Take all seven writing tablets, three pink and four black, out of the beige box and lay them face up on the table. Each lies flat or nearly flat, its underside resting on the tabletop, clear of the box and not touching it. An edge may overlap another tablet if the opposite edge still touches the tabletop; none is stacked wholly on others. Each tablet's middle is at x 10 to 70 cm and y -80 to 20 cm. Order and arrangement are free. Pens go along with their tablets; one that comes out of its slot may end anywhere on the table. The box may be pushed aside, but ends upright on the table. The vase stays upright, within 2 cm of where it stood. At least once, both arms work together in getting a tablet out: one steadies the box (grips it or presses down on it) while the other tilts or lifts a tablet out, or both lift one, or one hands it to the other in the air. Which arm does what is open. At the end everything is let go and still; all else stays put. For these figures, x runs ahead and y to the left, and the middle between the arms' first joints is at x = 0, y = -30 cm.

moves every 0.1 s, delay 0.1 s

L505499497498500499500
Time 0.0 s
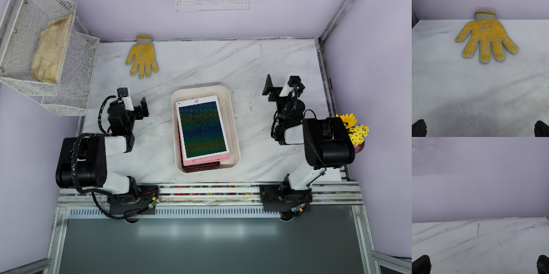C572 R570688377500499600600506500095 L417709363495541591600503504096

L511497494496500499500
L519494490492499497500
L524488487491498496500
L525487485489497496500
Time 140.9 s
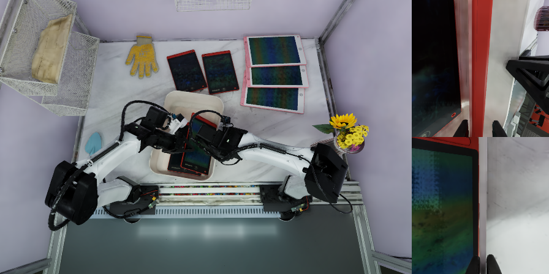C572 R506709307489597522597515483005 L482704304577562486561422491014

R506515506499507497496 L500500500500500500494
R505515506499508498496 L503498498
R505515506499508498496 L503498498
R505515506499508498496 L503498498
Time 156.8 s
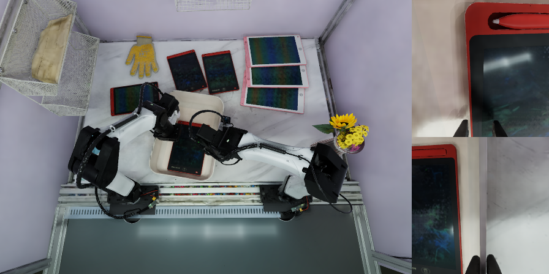C572 R506709307489597522597515483005 L463722320519598491597480483020

R506515506499507497496 L503508511504499497500
R506514506499507497496 L503508511504499497500
R506514506499507497496 L503508511504499497500
R506515506499507497496 L503507511504499497500
R506514506499507497496 L504507511504499497500
R506514506499507497496 L504507510504499497500
R506515506499507497496 L512507509503499495500
R506514506499507497496 L519506508503499494500
R506514506499507497496 L523506508503499494500
R506514506499507497496 L526506507503499494500
R506515506499507497496 L526506504502499494500
R506515506499507497496 L522503503501497496500
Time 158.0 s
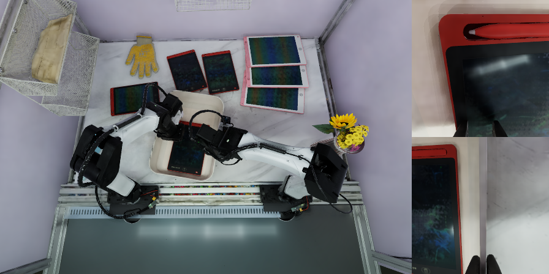C572 R506709307489597522597515483005 L468723321522597494596477481020

R506515506499507497496 L520504503500497497500
R506515506499507497496 L519504502500497498500
R506515506499507497496 L519502502499497495500
R506515506499507497496 L520501501499497493500
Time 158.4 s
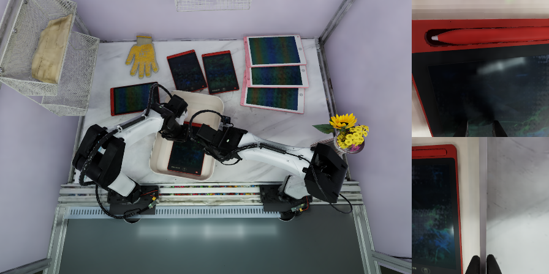C572 R506709307489597522597515483005 L472723321523597494595476482020

R506515506499507497496 L521499501498497490500
R506515506499507497496 L522497501498498488500
R506515506499507497496 L520495501498498488500
R506515506499507497496 L517493501498498488500
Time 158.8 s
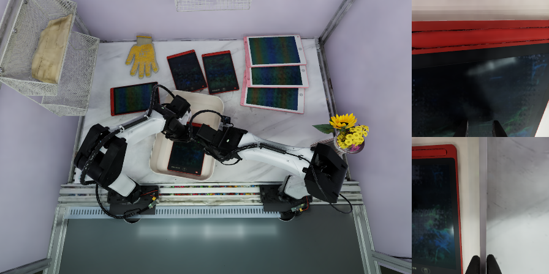C572 R506709308489597522597515483005 L477722320532594492593467483020

R506515506499507497496 L514490501498498486500
R506515506499507497496 L512485502498497484500
R506515506499507497496 L509479503498498481500
R506515506499507497496 L506472506499497478500
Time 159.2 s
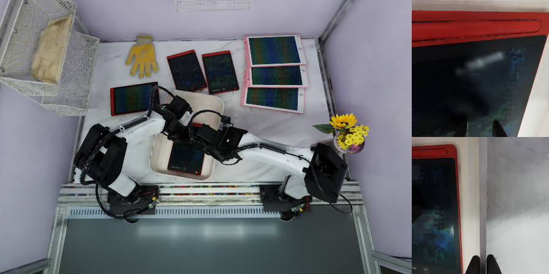C572 R506709308489597522597515483005 L480721318541591488589458485020

R506515506499507497496 L504466507500498475500
R506515506499507497496 L504464505500500474500
R506515506499507497496 L505464504500501473500
R506515506499507497496 L507464503499502474500
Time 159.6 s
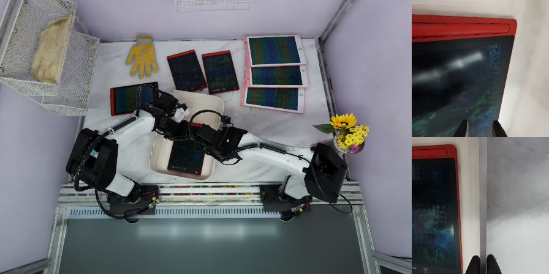C572 R506709308489597522597515482005 L479714320558580487580440490020

R506515506499507497496 L512469500500502477500
R506515506499507497496 L516472499500502480500
R506515506499507497496 L517478498502501485500
R506515506499507497496 L516482501503500489500
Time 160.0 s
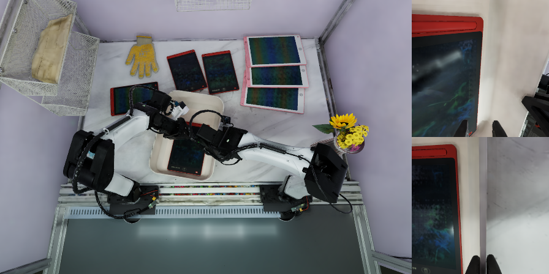C572 R506709308489597522597515482005 L481709319572568484568427492020

R506515506499507497496 L514486503503499492500
R506515506499507497496 L513487504503499494500
R506515506499507497496 L509489504502499495500
R506515506499507497496 L506489504502499495500
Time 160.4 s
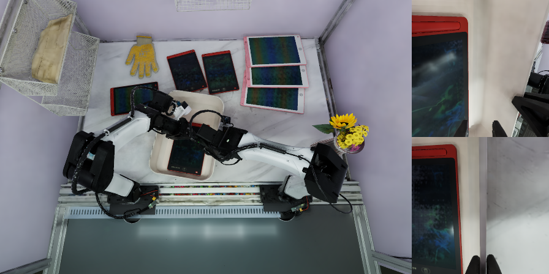C572 R506709308489597522597515482005 L484707319574565484564424492020

R506515506499507497496 L504490504502499495500
R506515506499507497496 L504490504502499496500
R506515506499507497496 L504490504502499496500
R506515506499507497496 L504491504502499496500
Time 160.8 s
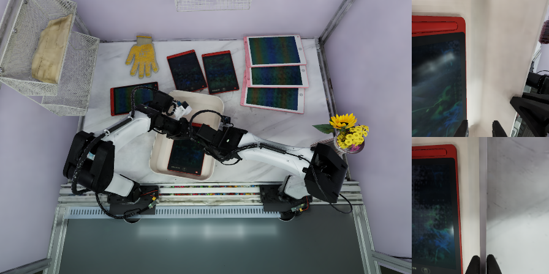C572 R506709308489597522597515482005 L485707319575564484564424492020

R506515505499507497496 L503491504503499496500
R506515506499507497496 L502493503502500497500
R506515506499507497496 L501496502
R506515506499507497496
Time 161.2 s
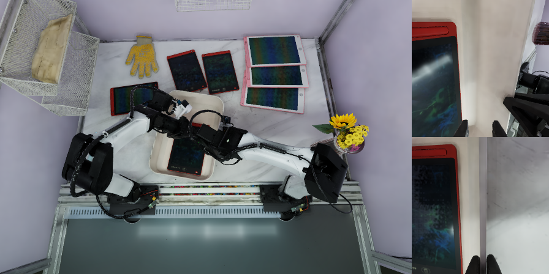C572 R506709308489597522597515482005 L486705319577562486561422491020

R506515506499507497496
R506515506499507497496
R506515506499507497496 L493503501502500508485
R506515506499507497496 L487506500503500516485
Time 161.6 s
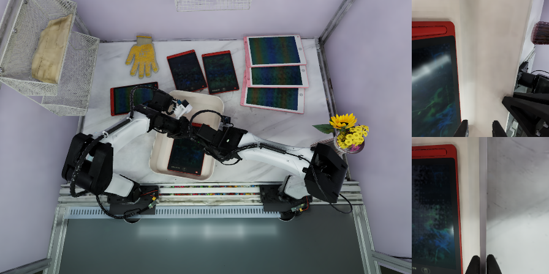C572 R506709308489597522597515482005 L486705319577562485561421491016

R506515506499507497496 L480508501505500523495
R506515506499507497496 L477508501506500527505
R506515505499507497496 L473510500506501529505
R506515505499507497496 L471512499506501530500
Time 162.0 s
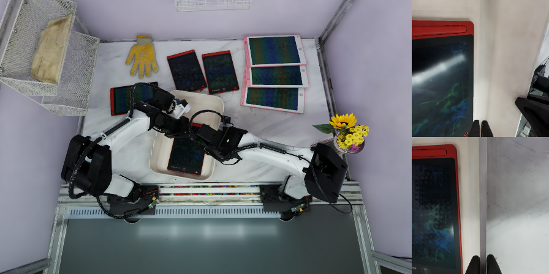C572 R506709308489597522597515482005 L482706320566574488574433489001

R506515506499507497496 L468512499506500531500
R506515506499507497496 L468512499506500531500
R506515506499507497496 L467510500506500532500
R506515506499507497496 L467509501506500532500
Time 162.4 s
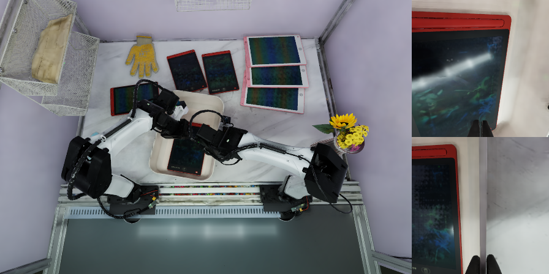C572 R506709308489597522597515482005 L475709319542590491589457484001

R506515506499507497496 L466508502506499532500
R506515506499507497496 L465510501505498532500
R506515506499507497496 L464511501504498533500
R506515506499507497496 L463512501504497533500
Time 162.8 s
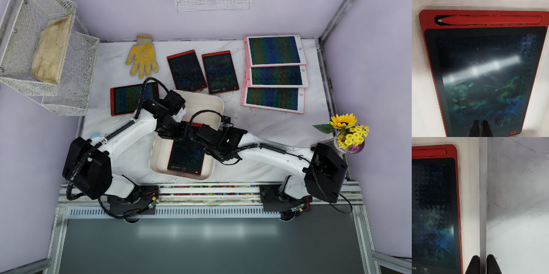C572 R506709308489597522597515482005 L470710319522598497596478481001

R506515506499507497496 L463511501504497534500
R506515506499507497496 L462510502505498534500
R506515506499507497496 L464515504504498529500
R506515506499507497496 L465521505504498525500
